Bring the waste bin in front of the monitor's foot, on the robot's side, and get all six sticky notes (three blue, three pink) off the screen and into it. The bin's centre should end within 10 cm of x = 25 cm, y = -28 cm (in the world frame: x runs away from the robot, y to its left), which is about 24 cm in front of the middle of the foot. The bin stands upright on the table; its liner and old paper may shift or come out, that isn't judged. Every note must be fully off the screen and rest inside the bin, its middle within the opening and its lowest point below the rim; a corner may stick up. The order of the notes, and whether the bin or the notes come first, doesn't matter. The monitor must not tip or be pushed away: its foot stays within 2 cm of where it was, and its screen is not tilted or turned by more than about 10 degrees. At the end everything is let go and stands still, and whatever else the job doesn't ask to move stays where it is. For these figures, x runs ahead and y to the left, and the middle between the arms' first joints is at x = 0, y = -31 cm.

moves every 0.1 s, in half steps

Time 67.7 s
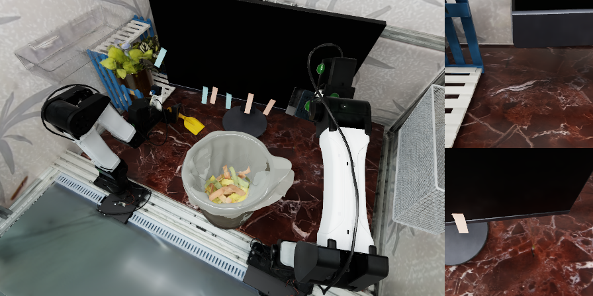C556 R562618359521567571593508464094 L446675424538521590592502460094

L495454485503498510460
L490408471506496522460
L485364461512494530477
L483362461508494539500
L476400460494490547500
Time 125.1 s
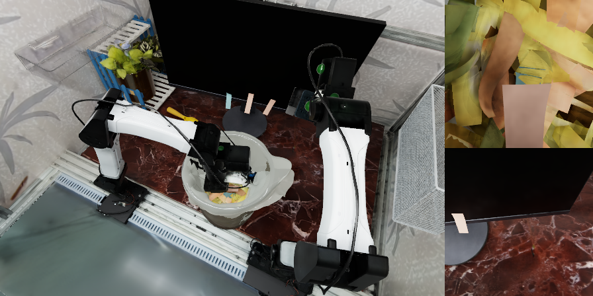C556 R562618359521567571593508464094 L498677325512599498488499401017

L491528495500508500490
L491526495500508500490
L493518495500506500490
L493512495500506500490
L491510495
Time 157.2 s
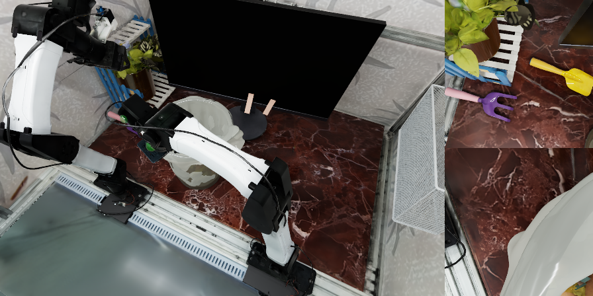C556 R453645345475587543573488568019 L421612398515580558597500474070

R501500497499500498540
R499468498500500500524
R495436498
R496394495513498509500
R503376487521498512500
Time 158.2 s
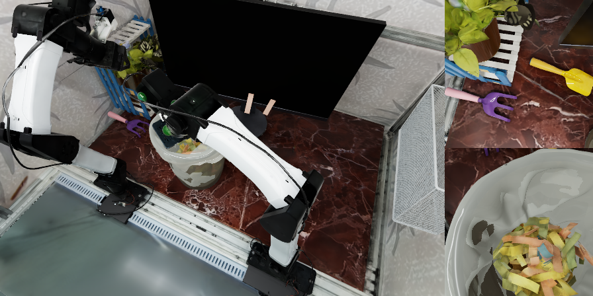C556 R469624346474581553583492555050 L421612398515580558597500474070

R563460560525528528500
R558464563525526528500
R560462564527524527500
R559456565528522529500
R558454563529518528500
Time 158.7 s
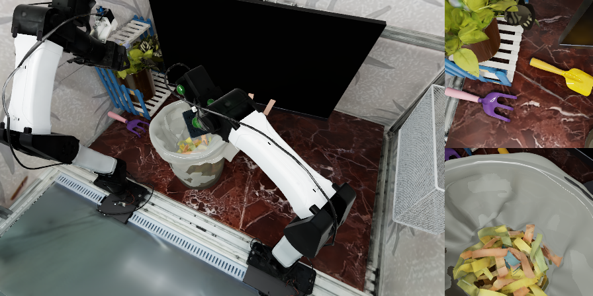C556 R486625356477575563593497537050 L421612398515580558597500474070

R555454562528516526500
R555456562528514526500
R555458562529512523500
R555460562531510523500
R553460563533506522500
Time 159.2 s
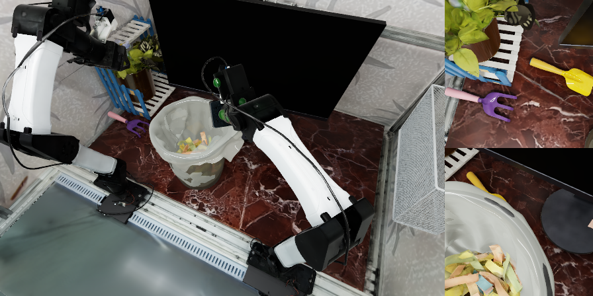C556 R502626365480568571597506523050 L421612398515580558597500474070

R554460565535506521500
R554460565535506521500
R551468562537504520500
R550476560539502521500
R549478559541502520500
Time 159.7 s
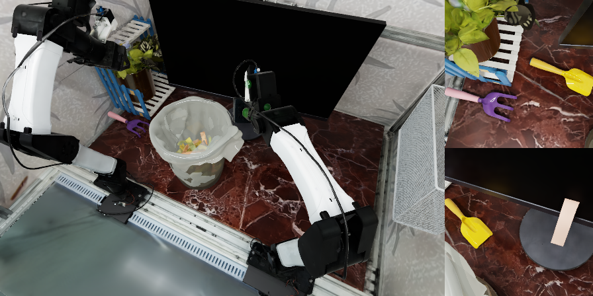C556 R517633375481560578598515513050 L421612398515580558597500474070

R543484555546502522500
R535488549549500523500
R531492545552500524500
R520492541553502525500
R511492537557502525500
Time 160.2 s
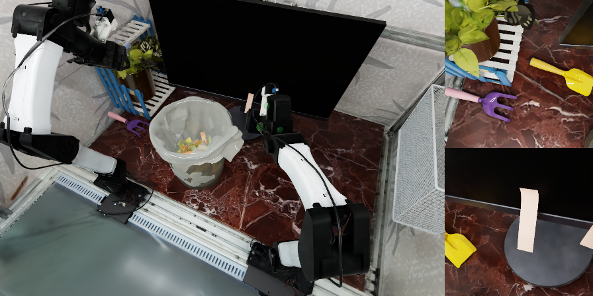C556 R526646379479550584597524509050 L421612398515580558597500474070

R505494533557504525500
R500490536555506522500
R495482540554506518500
R493476539549506514500
R496470533546508511500
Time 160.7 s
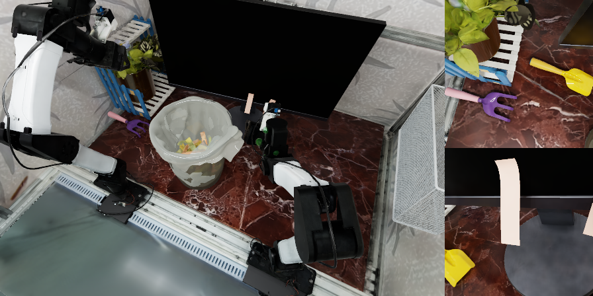C556 R527660381478534591593535510050 L421612398515580558597500474070

R497462530542508508500
R496460524537506507500
R497458521531506505500
R498460519526506503500
R497462521522506500500
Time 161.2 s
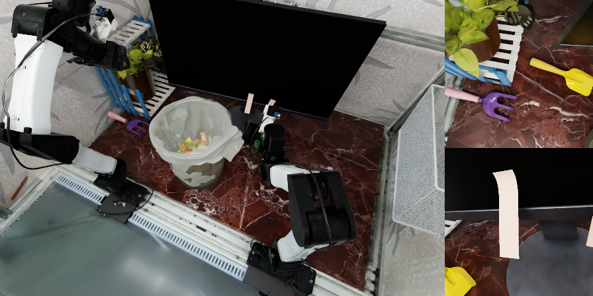C556 R527661384479522595592537511050 L421612398515580558597500474070

R494468523519506497500
R495470527518506496500
R494466529518508496500
R495458531521508497500
R496452529521506497500
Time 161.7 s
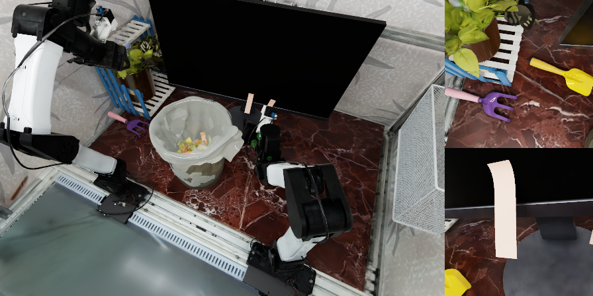C556 R526663386482523596593536509050 L421612398515580558597500474070

R499452525521504497500
R499454521519504497500
R498456519519502497500
R498456519519502497500
R498456519519502497500
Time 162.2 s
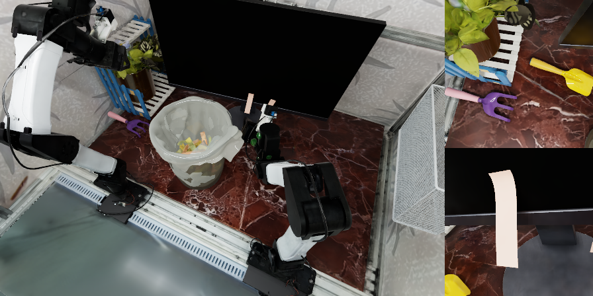C556 R526662387483520596593536509050 L421612398515580558597500474070

R498460514517502498500
R497472508513500498500
R500486504506500499500
R501494502
R501500502
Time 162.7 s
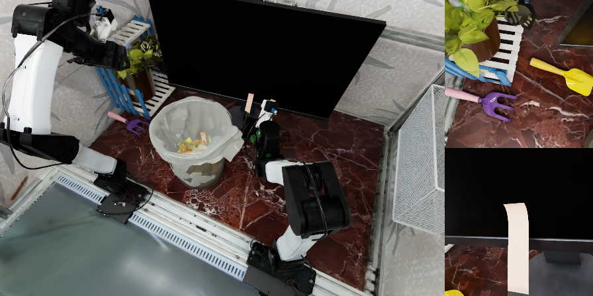C556 R525657389484514598593535511050 L421612398515580558597500474070

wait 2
R500504500
hold
R500504500
hold
R495508516498506496500
R488510530499510494500
R485512538500512491500
R492512533500512491500
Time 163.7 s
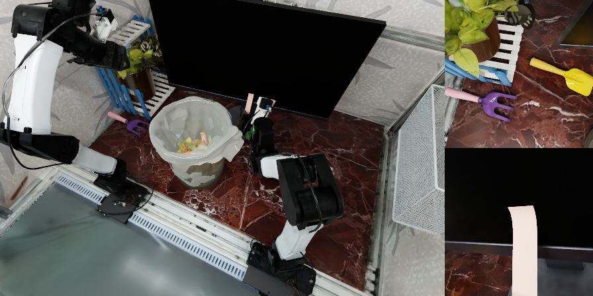C556 R523658393486515598594533508050 L421612398515580558597500474070

R502506526500512491500
R506502522501512493500
R504500518501510493500
R502504517499508494500
R501506511498506496500
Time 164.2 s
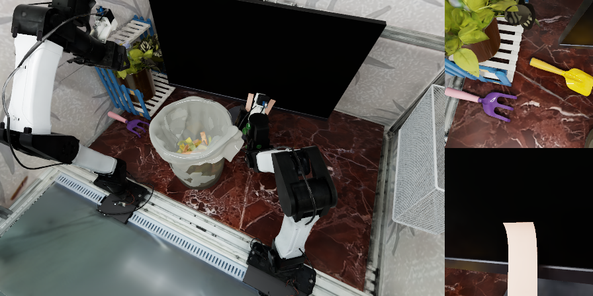C556 R523658399493514599596529503050 L421612398515580558597500474070

R501508511498504496500
R501510511498504496500
R500510509498504496500
R498508505
R498504501498502496460
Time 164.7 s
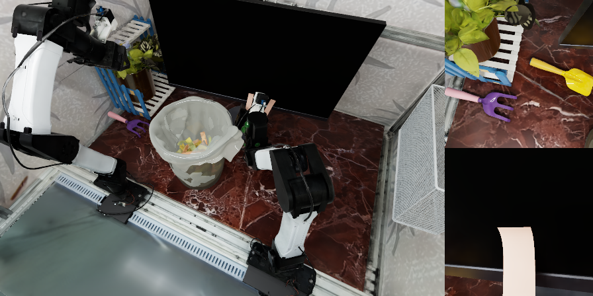C556 R523659400496514599596527501041 L421612398515580558597500474070

R498504501499500498460
R500504500497500499478
R499506498497500499493
R499506498497500499493
R499506498497500499493
R499506498
R500506500
R500504500
R500504500
R500504500
R500504500
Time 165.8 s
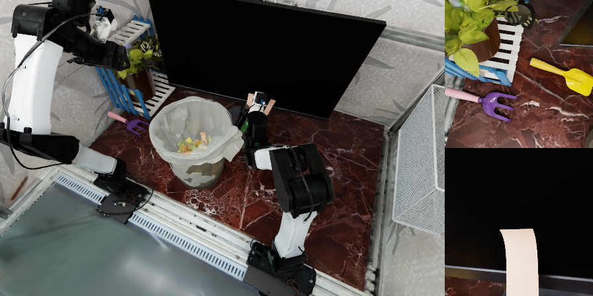C556 R523659401496514599596527500017 L421612398515580558597500474070

R499504498
R499504498
R500504500
R501496479497494504490
R502488459499490507490
R509462440494482505490
R511426432495474504490
R512374438496468497490
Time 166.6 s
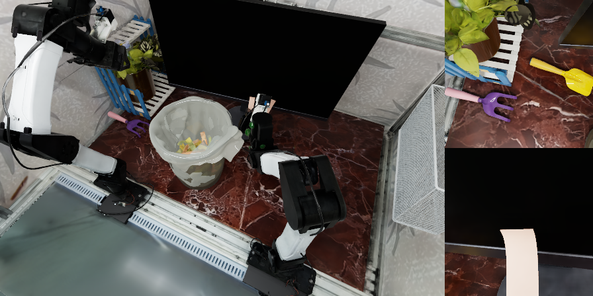C556 R524657394490520597596527504017 L421612398515580558597500474070

R504354440490464489490
R466368448480462477490
R435388449470462470490
R420440450463468469490
R414482447456472470490
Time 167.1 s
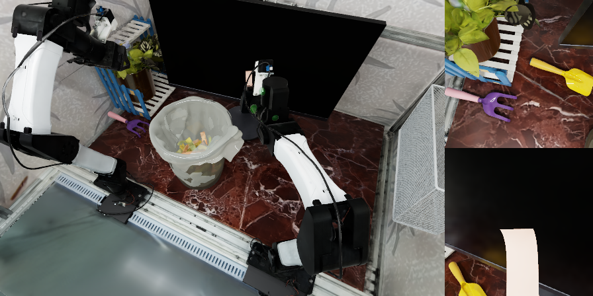C556 R517624386474529592596516523017 L421612398515580558597500474070

R426504449457480472490
R432512453460484473490
R434516457462488472490
R448520461465490475490
R448528458465490475490
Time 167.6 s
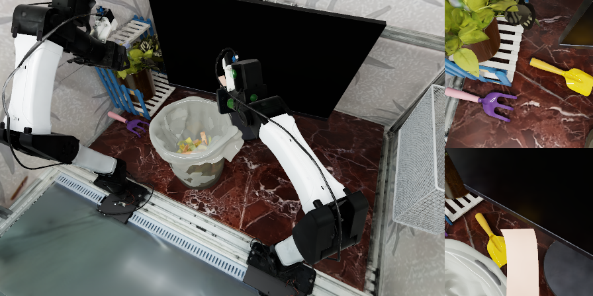C556 R500623378468554578594507533017 L421612398515580558597500474070

R450534458465492475490
R457530463471494481490
R455540462470492479490
R459548462468492480490
R467538469472494485490
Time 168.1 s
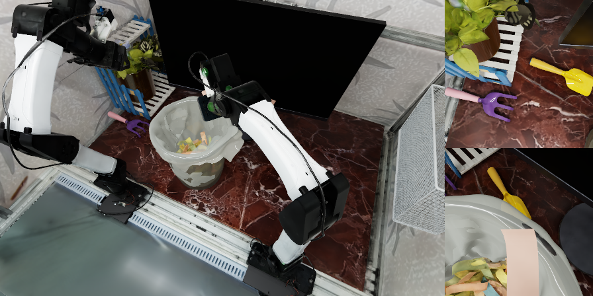C556 R490628372471571564592501540017 L421612398515580558597500474070

R464548467470494484490
R466554463467494483490
R470544470473496486490
R470556466471494485490
R473562464468496485490
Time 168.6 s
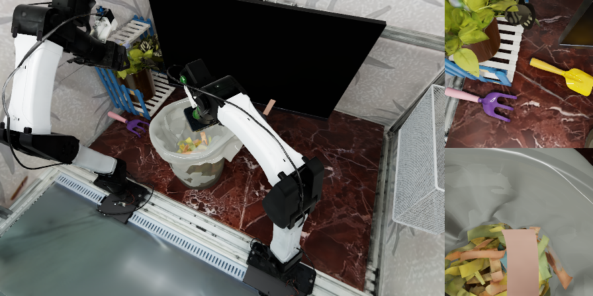C556 R482640364478587545588498547017 L421612398515580558597500474070

R477552471471496487490
R483562470471496487490
R490570467469494486490
R491566469470494488490
R496576473472492489490
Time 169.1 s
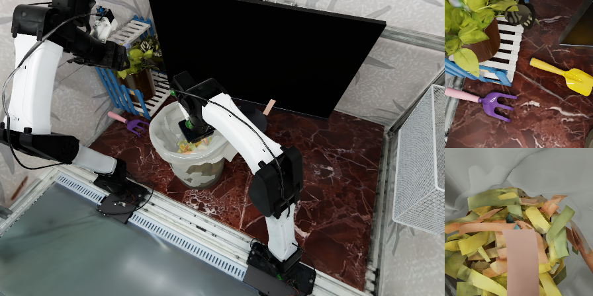C556 R479653359488596527586497551017 L421612398515580558597500474070

R501580475473492491490
R508584476475490490490
R505566482481492494490
R502564490485492496490
R499558494490494498490
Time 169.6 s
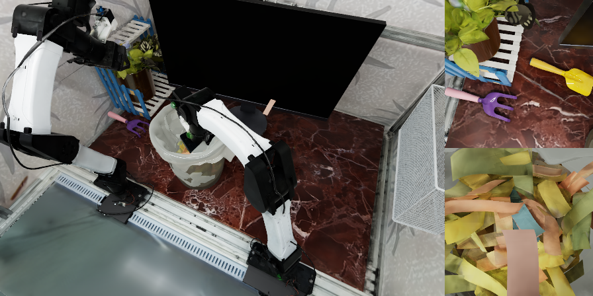C556 R481665355494599514583497556017 L421612398515580558597500474070

R499556498491494500490
R497554499494494501490
R496548500495494503490
R496540502495496503490
R495534503
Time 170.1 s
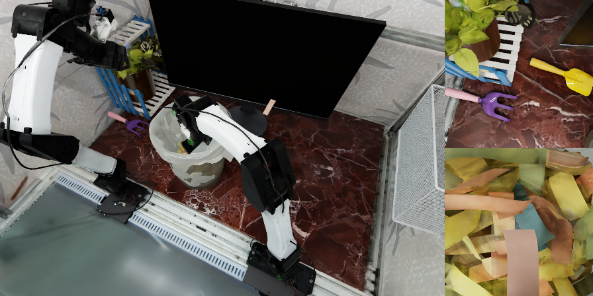C556 R481672354495599511581497559017 L421612398515580558597500474070

R495532504
R498534501
R498534501497498504490
R498532501
R499526503
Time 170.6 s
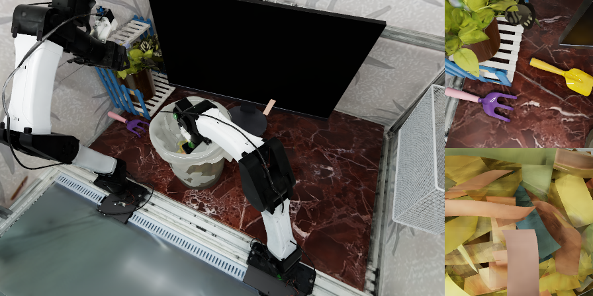C556 R481676354495599510580498560017 L421612398515580558597500474070

R497518504
R499514503
R500514500
R500514500
R502514499
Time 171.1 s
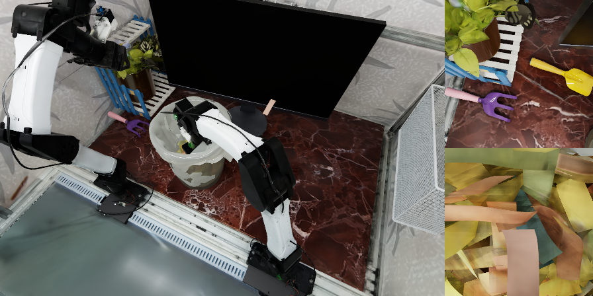C556 R480676355494599511580498560017 L421612398515580558597500474070

R500510500
R499508498
R497504499
hold
hold
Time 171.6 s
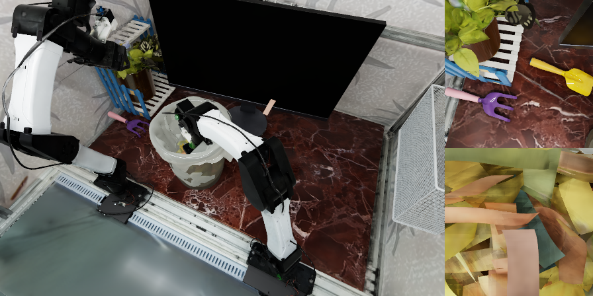C556 R480677355493599510580500560017 L421612398515580558597500474070

hold
hold
R500498500500500500527
R500494500500500500527
R498446501503506501519
R495396504506512504500
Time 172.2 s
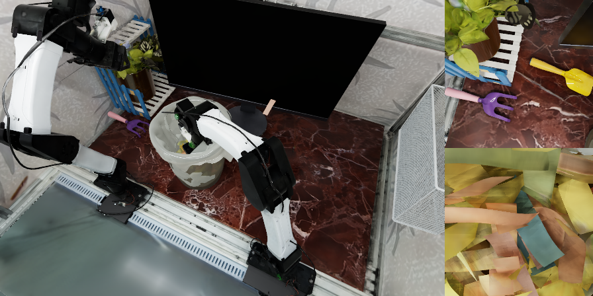C556 R480675355493599510581500559042 L421612398515580558597500474070

R486354513517516512500
R488340517526520516500
R509352513530524516500
R523354515536526518500
R543352519541530520500
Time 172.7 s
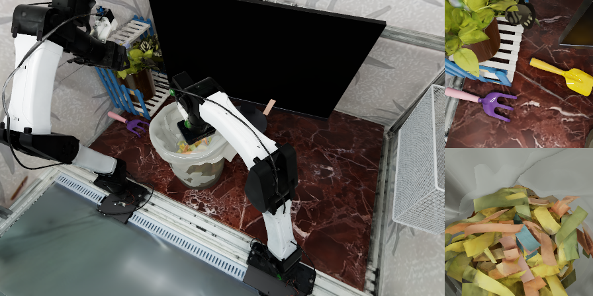C556 R478654360485596523586501551042 L421612398515580558597500474070

R555348526547532524500
R570358533550536525506
R578370540552540524506
R582398540548542521500
R581416543545542520500
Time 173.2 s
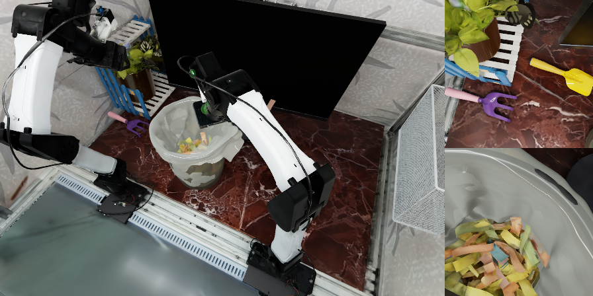C556 R491632364482584550595501532048 L421612398515580558597500474070

R562434536537532515500
R564440540538534515500
R571444541541534516500
R568452534537532515500
R574450537541534516500
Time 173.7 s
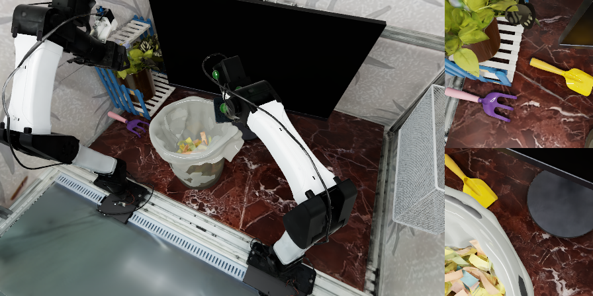C556 R505631369489577563599503514048 L421612398515580558597500474070

R574450542544534516500
R570456539541532516500
R574462542545532516500
R574468542547532515500
R572472538547530515500
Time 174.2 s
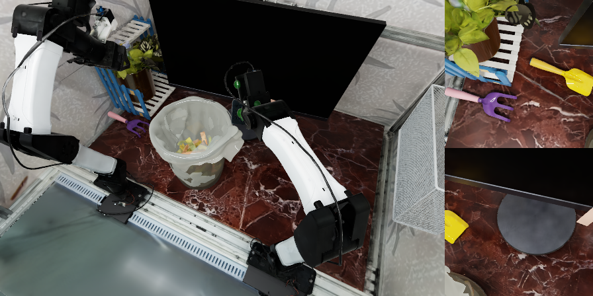C556 R519637374498567574600507497048 L421612398515580558597500474070

R569474540551530513500
R564478540555530513500
R561482537554528511500
R553486534559528511500
R545488533561526510500
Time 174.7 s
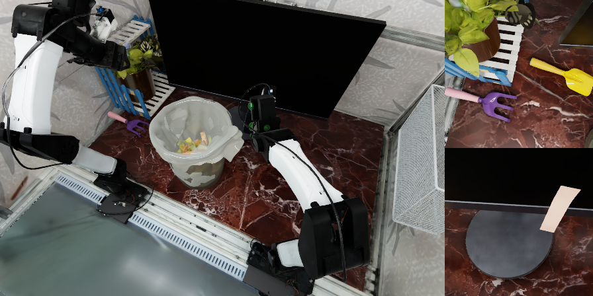C556 R530648377507557582598510485048 L421612398515580558597500474070

R539486530563526509500
R536486532564526509500
R528486535566528508500
R523494533562526508500
R518478527553522508500
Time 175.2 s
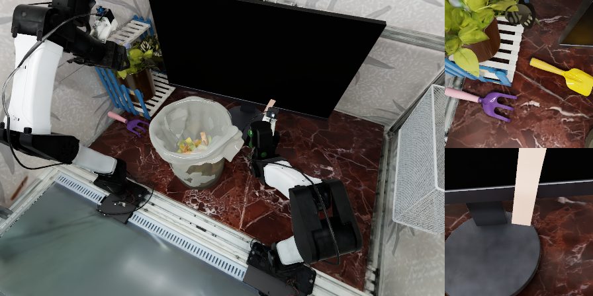C556 R536664379517540590596514475048 L421612398515580558597500474070

R512460530550520507500
R505448533550518507500
R502460532543516506500
R504474522536516505500
R506470517531514505500
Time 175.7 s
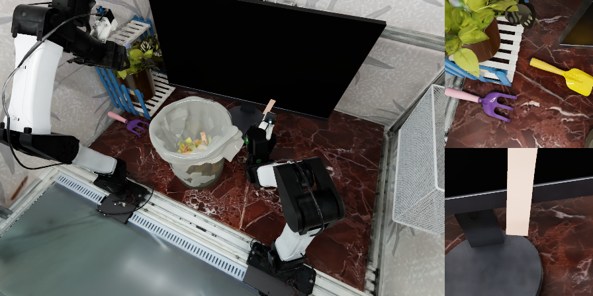C556 R536669384524526594594518471048 L421612398515580558597500474070

R505460511529512506500
R506458513525508506500
R507460514521506506500
R508466516517506503500
R508466521515506504500
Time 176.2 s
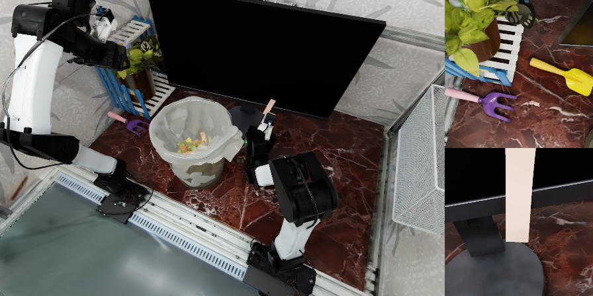C556 R537670386526521594593520470048 L421612398515580558597500474070

R505462524515504504500
R506456522517504503500
R506458517515504504500
R503460512515504504500
R503460512515504504500
R503460512515504504500
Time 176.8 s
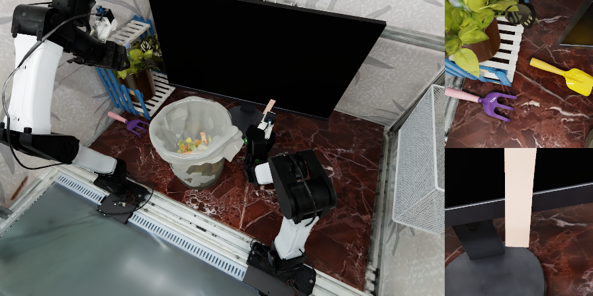C556 R537669387527520594593520469048 L421612398515580558597500474070

R503460512515504504500
R503466510513504503500
R504476505510502502500
R504488500
R504494498
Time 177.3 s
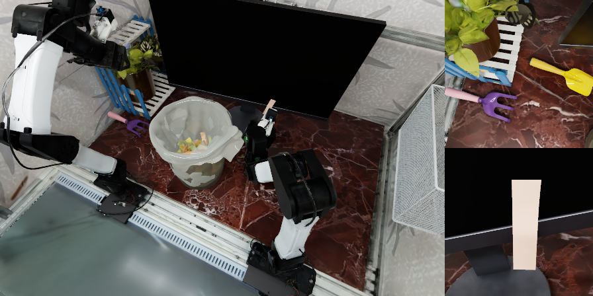C556 R537665389527514595592524470048 L421612398515580558597500474070

hold
hold
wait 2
R508508516
R515512531498500501500
R514512538
